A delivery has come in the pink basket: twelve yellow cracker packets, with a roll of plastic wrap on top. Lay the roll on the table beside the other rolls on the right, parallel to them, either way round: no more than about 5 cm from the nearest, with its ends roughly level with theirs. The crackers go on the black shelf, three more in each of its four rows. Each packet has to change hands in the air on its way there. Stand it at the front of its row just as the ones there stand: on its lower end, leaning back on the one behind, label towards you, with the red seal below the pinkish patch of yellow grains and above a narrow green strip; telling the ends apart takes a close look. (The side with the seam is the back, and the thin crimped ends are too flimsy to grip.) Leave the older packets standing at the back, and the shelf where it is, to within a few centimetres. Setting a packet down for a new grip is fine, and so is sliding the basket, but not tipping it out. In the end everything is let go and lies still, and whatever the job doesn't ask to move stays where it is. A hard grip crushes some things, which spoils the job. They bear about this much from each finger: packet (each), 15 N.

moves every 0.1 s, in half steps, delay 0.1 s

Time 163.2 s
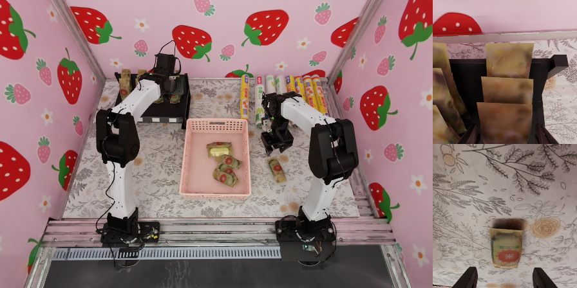C559 R557707363506598483596498527053 L453689437501575567600502497052

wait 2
R502506498
R503510496
R505516493
R505520491
R505520491
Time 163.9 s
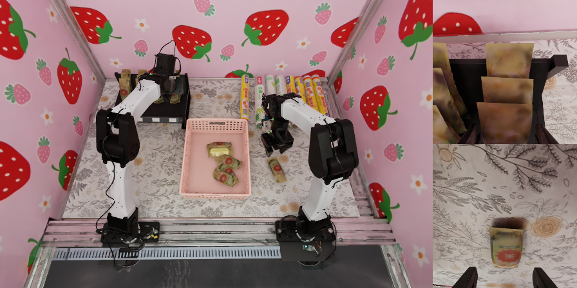C559 R558708362507598481596498527053 L453689437501575567600502497052

R505518495
R506516497
R506516499506502501500
R506514499506502501500
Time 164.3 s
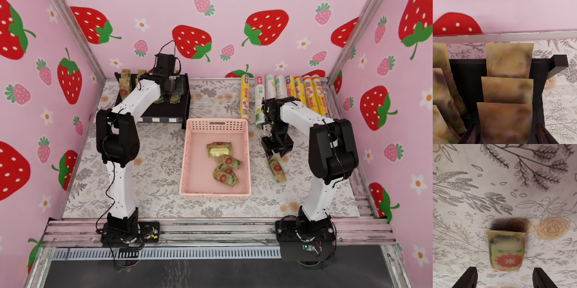C559 R558711360507598480596498527053 L453689437501575567600502497052

R504514499506502501500
R504514499506502501500
R504514499506500501500
R504514499506500501500
